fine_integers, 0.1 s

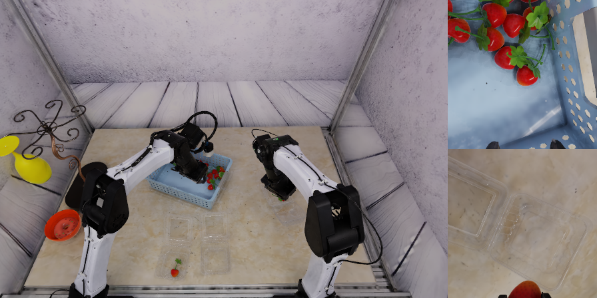R 308 -260 134, 1 -30 -95, -74 -64 19, 20. L 400 25 103, 12 -28 -95, -60 -79 15, 32. Camera -131 -67 874, 66 0 -75, 0 -100 -1
30821,-25988,13387,26178,-11603,1942,1978,39960,2545,10293,27528,-8954,3001,3218

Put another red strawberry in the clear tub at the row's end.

29419,-27618,13765,25546,-11858,1967,872,40777,1814,9181,27286,-8982,3026,3252
